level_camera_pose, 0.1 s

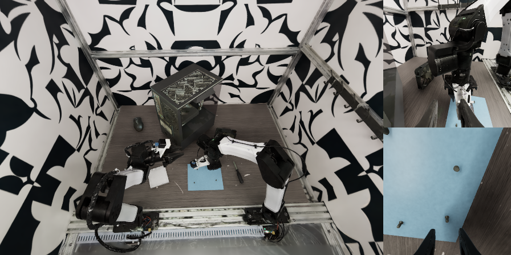R 116 844 365, -1 100 2, -24 -2 97, 30. L -46 681 366, 97 1 24, 24 0 -97, 30. Camera 887, 1 80 60, 100 -1 0
R529711341499600502476498597030 L489670341597501524524500403030

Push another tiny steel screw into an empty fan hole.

R529716341500600500475500597031
